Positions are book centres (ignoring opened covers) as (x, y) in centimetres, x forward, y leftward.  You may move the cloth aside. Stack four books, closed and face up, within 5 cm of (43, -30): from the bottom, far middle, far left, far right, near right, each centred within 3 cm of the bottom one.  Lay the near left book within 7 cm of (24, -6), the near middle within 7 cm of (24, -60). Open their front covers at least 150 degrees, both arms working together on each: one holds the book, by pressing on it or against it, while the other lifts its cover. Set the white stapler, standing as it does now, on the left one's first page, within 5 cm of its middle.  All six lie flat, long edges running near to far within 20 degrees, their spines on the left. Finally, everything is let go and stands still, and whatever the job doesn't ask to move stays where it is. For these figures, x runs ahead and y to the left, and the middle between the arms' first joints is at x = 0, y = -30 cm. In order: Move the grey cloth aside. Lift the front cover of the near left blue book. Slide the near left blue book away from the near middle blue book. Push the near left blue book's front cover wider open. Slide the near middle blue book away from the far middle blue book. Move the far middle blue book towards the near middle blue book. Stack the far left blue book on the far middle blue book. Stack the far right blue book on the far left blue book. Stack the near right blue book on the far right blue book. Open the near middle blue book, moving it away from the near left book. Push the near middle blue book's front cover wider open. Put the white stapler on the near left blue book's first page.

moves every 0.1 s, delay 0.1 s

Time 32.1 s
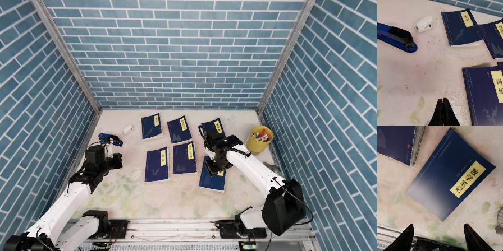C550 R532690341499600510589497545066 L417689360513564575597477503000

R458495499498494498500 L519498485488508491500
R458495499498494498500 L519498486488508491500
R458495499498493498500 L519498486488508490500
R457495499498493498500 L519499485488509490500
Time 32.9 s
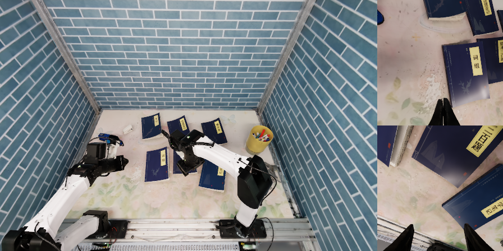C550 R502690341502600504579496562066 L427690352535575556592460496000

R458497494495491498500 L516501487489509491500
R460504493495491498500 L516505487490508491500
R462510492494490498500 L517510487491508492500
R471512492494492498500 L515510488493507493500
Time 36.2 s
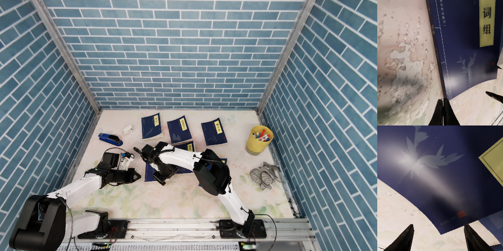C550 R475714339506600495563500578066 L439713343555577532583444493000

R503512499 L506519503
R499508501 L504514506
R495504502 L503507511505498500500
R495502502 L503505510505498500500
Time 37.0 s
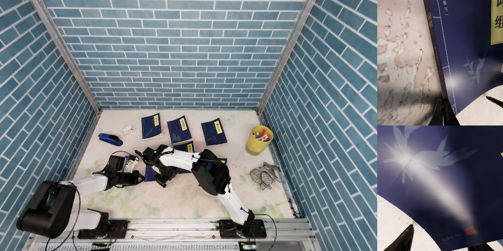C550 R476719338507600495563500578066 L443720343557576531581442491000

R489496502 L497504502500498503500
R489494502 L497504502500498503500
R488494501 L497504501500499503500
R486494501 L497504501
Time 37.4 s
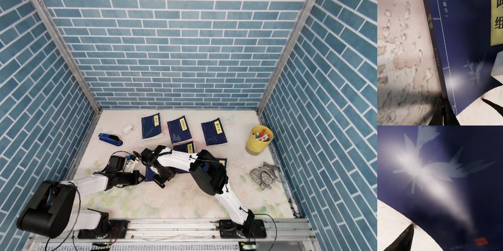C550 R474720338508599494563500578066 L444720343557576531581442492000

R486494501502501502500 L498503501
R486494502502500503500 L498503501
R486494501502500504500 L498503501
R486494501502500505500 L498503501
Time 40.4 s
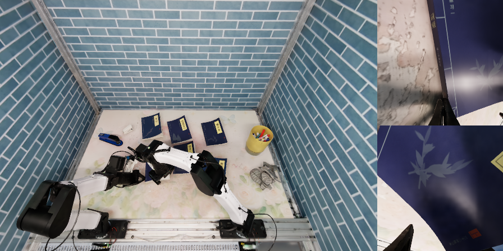C550 R471710339508600496569497573067 L444720343557576531580441498000

R480478501504514517500 L499503500496494499500
R483482501503515516500 L499503500496494499500
R485485501502515515500 L499503500496494499500
R488488502501516513500 L499503500496494499500
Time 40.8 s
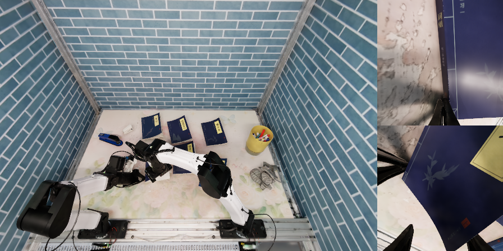C550 R465702339493600503576504564067 L443720343557576532579439505000

R490489502501516512500 L499503500497495500500
R492491502501517511500 L499503500497496500500
R502491504501518507500 L498504499498497501500
R510488507501520505500 L497504499498498501500
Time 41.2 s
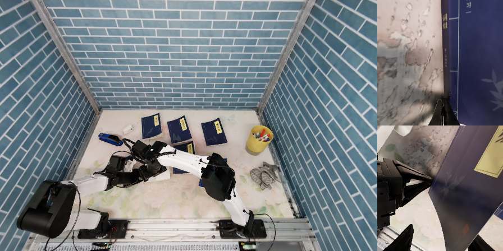C550 R455699338475597507581517557067 L444720344556576532578438510000

R517491513501521504500 L497504499
R522496516502521503500 L498504498
R524501518502522502500 L498503498
R525503521502522502500 L498503497
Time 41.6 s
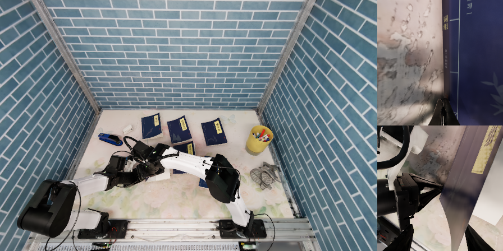C550 R452696339464593511585527546067 L444720344557576533578438510000

R523502524503522503500 L498503497
R523500526503523503500 L498503497
R522498527504523504500 L498503497
R522497528504524504500 L498503498
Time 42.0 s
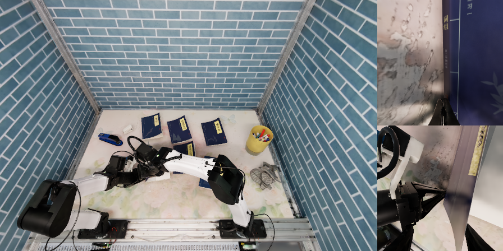C550 R450697340457589516586536535067 L444720344557576533577438510000

R525498525504520500500 L498503498
R526499526504520500500 L498503498
R527499526504521500500 L498503498
R529500525504520499500 L498503498
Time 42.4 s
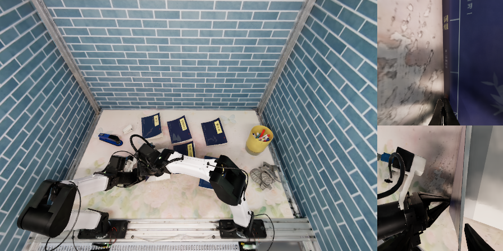C550 R448696342451584522586543526067 L444720344557576533577438510000

R529499526504520500500 L498503498
R529499527504521501500 L498503498
R530500525503520500500 L498503498
R530500524503517498500 L498503498
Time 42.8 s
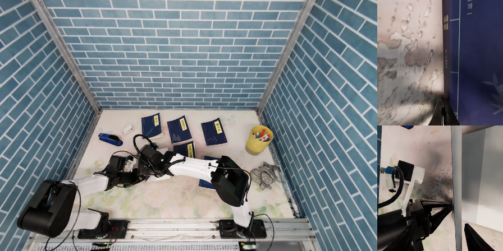C550 R448695345448580529585549518067 L444720344557576533577438510000

R529500522502514495500 L498503498
R530502520502512494500 L498503498
R531503519502512493500 L498503498
R531503519502511493500 L498503498
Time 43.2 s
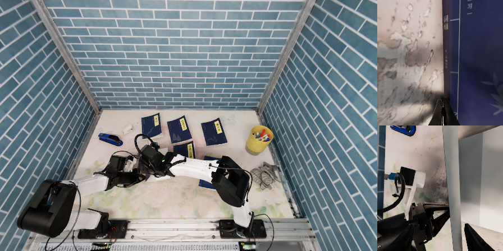C550 R448695346446579531584552515067 L444720344557576533577438510000

R531503519502511493500 L498503498
R528504515502509493500 L498503498
R522505508501507493500 L498503498
R514507501500503494500 L498503498
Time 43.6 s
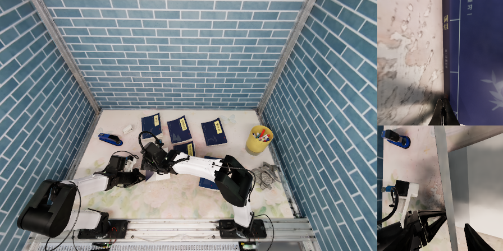C550 R453694350450579537586550509067 L444720344557576533577438510000

R508506499499501496500 L498503498
R503504498 L498503498
R500502498 L498503498
R499500498 L498503498
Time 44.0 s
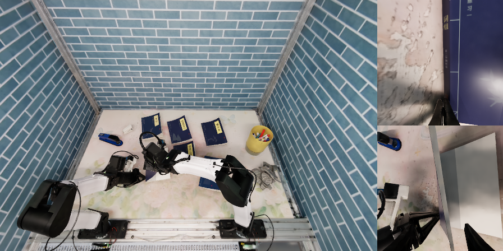C550 R456695351455581538589546507067 L444720344557576533577438510000

L498503498
L498503498
L498503498
L498503498
L498503498
L498503498
L498503498
R498499500 L498503498
R498499500500500501460 L494498496
R498499500500500500460 L489494495
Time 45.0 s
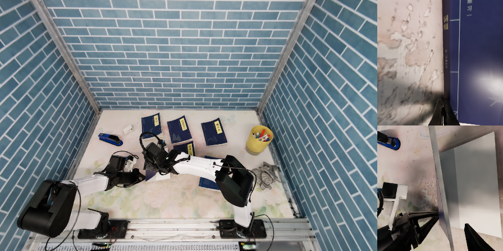C550 R456695351455581537589546507058 L444720344557576533577438510000

R498499500500500500460 L485482492
R499499501500500500472 L484472492
R499499501500500500483 L490469495
L495465501504503498500
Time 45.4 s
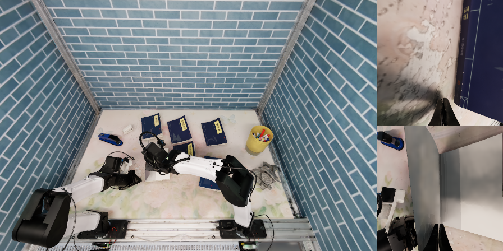C550 R455695351453580538588547508003 L438719340552580530579442516000

R502503499 L498465505505504496500
R502503500 L498465506506503496500
R502503500 L501466507507504495500
R502503500 L503467508508504495500
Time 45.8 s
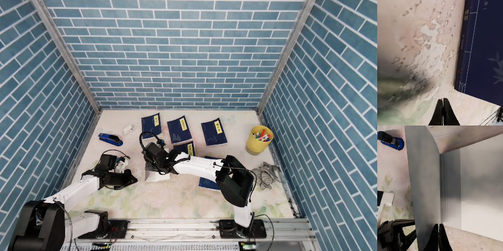C550 R455694351454580537588547508003 L435714338550582528581444519000

R501503500 L504469509508504494500
R501503500 L504469510509504494500
R501503500 L504469511509504494500
R501503501 L504468512510504494500
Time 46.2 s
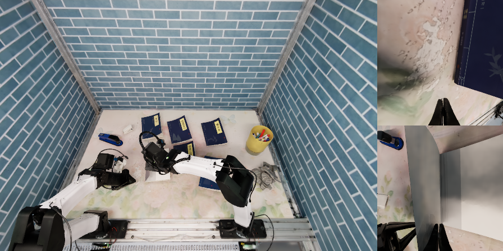C550 R455694350454581537588546508003 L433711336550582526581444519000

R501503501 L505469513510503494500
R501503501 L507472513510503494500
R501503500 L508474513510503494500
R501503500 L508476514510503494500
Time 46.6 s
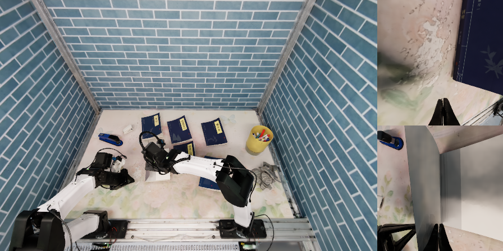C550 R455694350454581537588546508003 L433710336550582526581444519000

R501503500 L508475515511503494500
R501503501 L508475516511503494500
R501503501 L508475516511503494500
R501503500 L507478515510503495500
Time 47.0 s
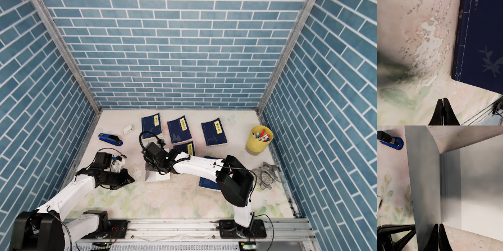C550 R455694350454581537588546508003 L433708336552581527580443518000

R501503500 L504486510507502496500
R501503500 L502494505504501498500
R501503500 L501498503
R501503500
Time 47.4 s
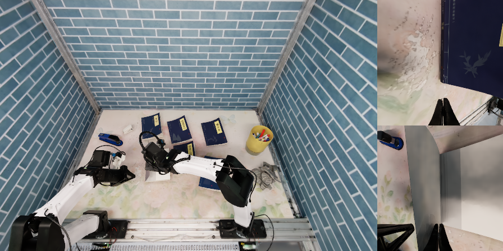C550 R455694350454581537588546508003 L434704339555577531578439512000

R501503500
R501503500
R500502500
R492501495 L485501502501502501500
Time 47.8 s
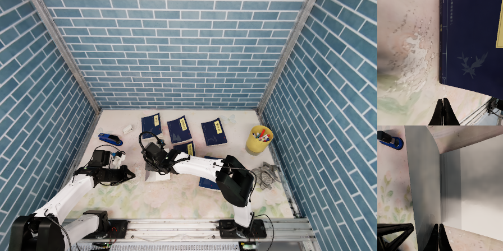C550 R455694350454581537588546508003 L435703340556577532578439512000

R483499490500501500498 L470500505503503501500
R476497487500502500498 L459500507504505501500
R480496487 L473500501502508501500
R475495483498500502498 L477500498502511500500
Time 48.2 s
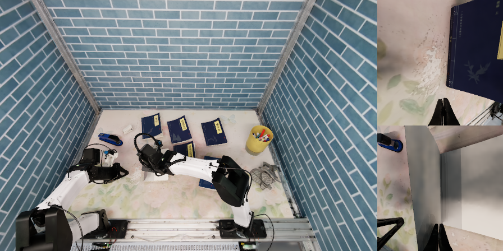C550 R452694350458581541590544505003 L424703344553576537579439511000

R467496478498499502498 L474500498503512500500
R458496473498499503498 L464500500503510499500
R465496476498498504498 L476501498502509499500
R464497473497498504498 L479501497503511499500
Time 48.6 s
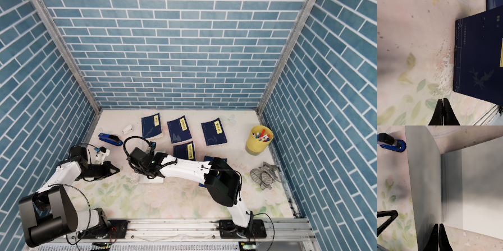C550 R445694347460581543590543501003 L412702346554576537580441504000

R462496472497498503498 L477501498503511499500
R457496470497498503498 L472501500503510498500
R456498468497498504498 L483510507503509497500
R459501468496498503498 L500519511503509496500
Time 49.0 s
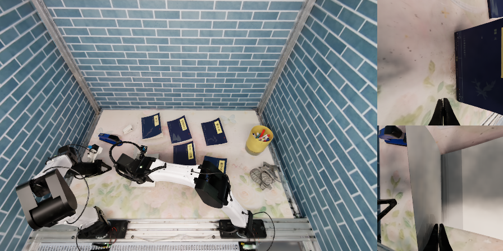C550 R435694342461581545590543499003 L401703349554575538582443495000

R471500476497498503498 L517527512501507494500
R481500481497497503498 L524527514501504495500
R490500485496496502498 L526526511500501495500
R491500487496495502498 L522523508499499494500
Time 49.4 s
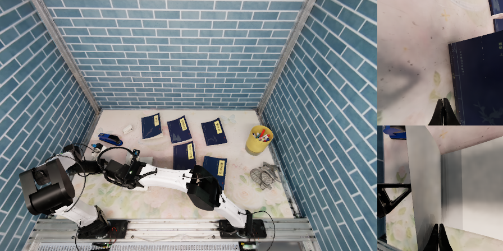C550 R428694338462580546590544497003 L404709354558573536581443486000

R491500487497495502498 L517521505497497494500
R490499487497495503498 L514519502497497495500
R491499488497495502498 L514518498496497496500
R491499489497496503498 L513516496496498496500
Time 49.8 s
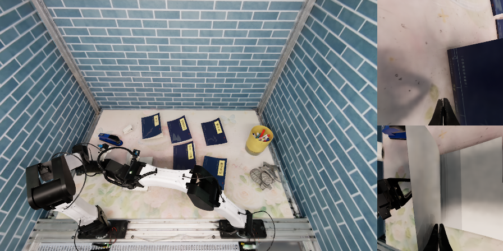C550 R428694338462580546590544497003 L408714357559572537580442485000

R492499489497496502498 L511515495495498496500
R493499491497496502498 L511513493495498496500
R495500494497497502498 L513512492494498495500
R497500497498498501498 L515512490494498495500
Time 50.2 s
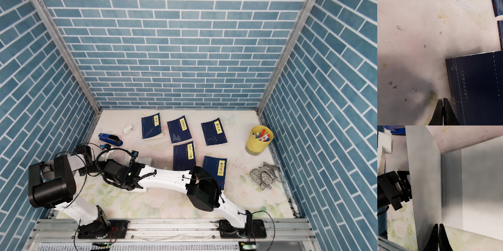C550 R427694336460580544589545499003 L410716358559571538580442485000

R498500498 L513510491494499496500
R498500498 L510509490494499496500
R499500498 L507508491494498496500
L506508490494498496500
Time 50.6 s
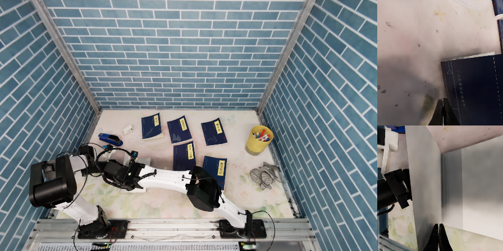C550 R426694336459580543589545499003 L412717359559571538580442485000

L506508490494499496500
L507508489494499496500
L506507490495499497500
L505505492496500497500
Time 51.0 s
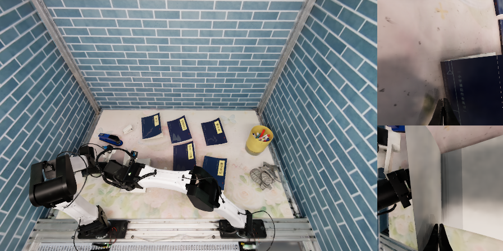C550 R426694336459581543589546499003 L413718357560571537579440487000

L503502496
hold
hold
hold
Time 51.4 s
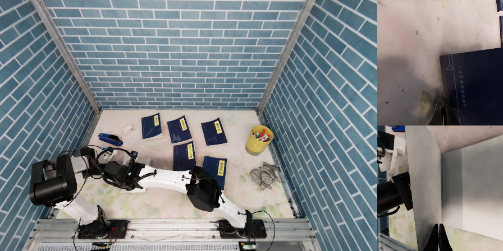C550 R426694335459581543589546499003 L414719356561571535578438489000

hold
hold
L499499502
L499499502
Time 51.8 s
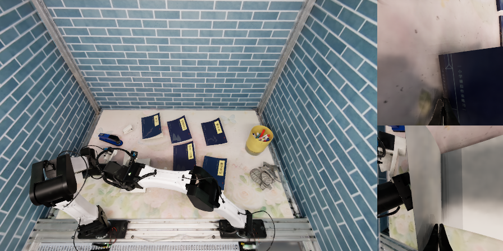C550 R426694335459581543589546499003 L414719356562571535578438489000

L499499502
L499499502
L499499502
R499496502500499502540 L499499503501499501500
R497491504500497504540 L499500504501497501500
R494482509503500508534 L501500504
R491470518507504513510 L502500503
R486462522510507517505 L502500501
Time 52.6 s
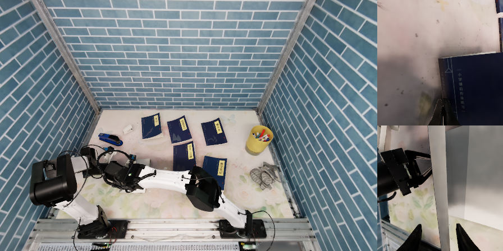C550 R424697330454583530588548502047 L414719357561570536578438489000

R483455525511509520500 L501501499
R479450527511510522500 L487495498
R476447527511511524500 L473490497
R481450527511511521500 L473489498
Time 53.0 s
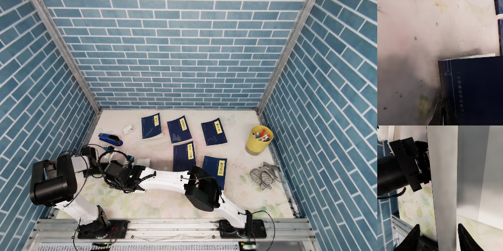C550 R418697329444578528582557502050 L413718357561570536578438490000

R483455527510511519500 L471482500
R484458526510512518500 L476480496498503499500
R482460526510512518500 L473475496497503499500
R487465525510512515500 L479481494497502498500
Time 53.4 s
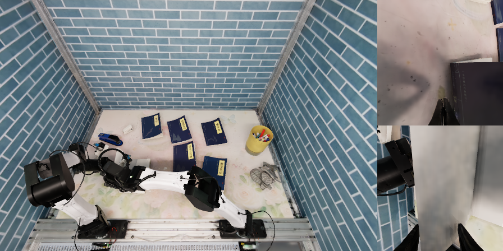C550 R412692329434570528573568502050 L402712360559571539579440490000

R482472524509512516500 L487479497499504505500
R476478523508512518500 L493477498500506511500
R471486523507512519500 L490471505503507518500
R468494523507512518500 L485464510506507524500
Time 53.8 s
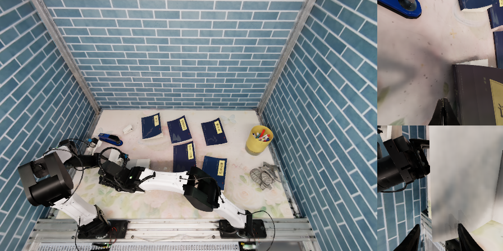C550 R406689330426561528564577502050 L396705362556573539582444487000

R470495523507513517500 L483462511507507527500
R472489524507513518500 L481464510506506527500
R475482524507513518500 L479467510505506527500
R478480525507513517500 L478467510505505528500
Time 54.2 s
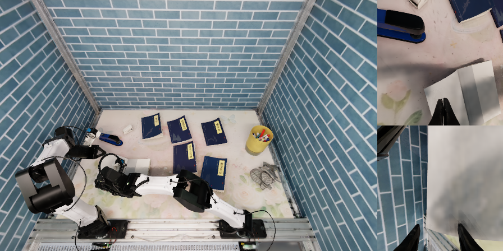C550 R398697329421555528557582501050 L393693367542581542591465476000

R490474523507513515500 L478465511506505528500
R501471521507513512500 L479465510506505527500
R506469521507513509500 L482473506505503521500
R513464519507513508500 L486484501503501515500
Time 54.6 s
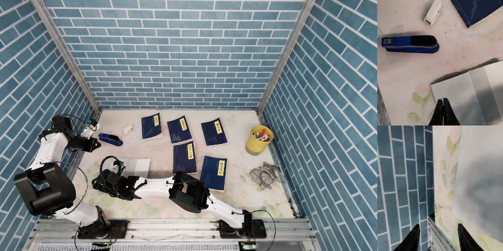C550 R395700328418550528552586500050 L388683372526586545594489468000

R516452518507513509500 L490493497501500509500
R518447517507514510500 L493495497500499507500
R515442518508514511500 L494494498501499506500
R512443519508514511500 L495493498501499505500
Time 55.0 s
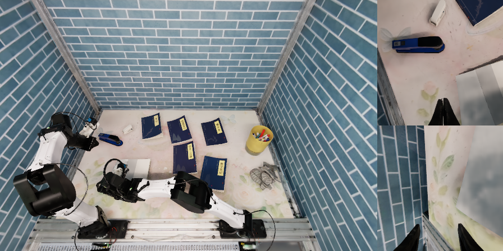C550 R399702326419552527554584500050 L386682372521587545594495466000

R511449521508514510500 L495493499502499505500
R512454523508514509500 L496493499502499504500
R512457524508515509500 L497494500502499503500
R512456523508515509500 L498497501
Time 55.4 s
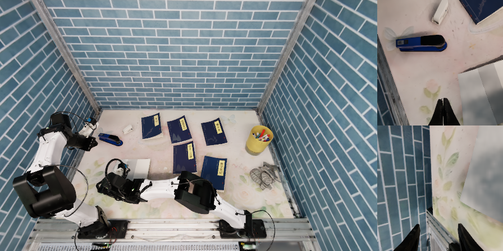C550 R402698324418550526552585500050 L385681371518587545594498467000

R511455523508515509500
R508454525508515509500
R506455526508515509500
R505457528508515509500
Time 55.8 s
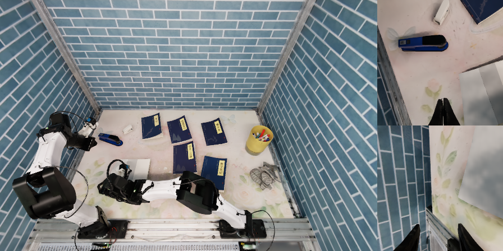C550 R403697323417550526552585500050 L385680371517587546594499467000

R505459528508515509500
R505459528508515509500
R505459528508515508500
R506463526508514507500
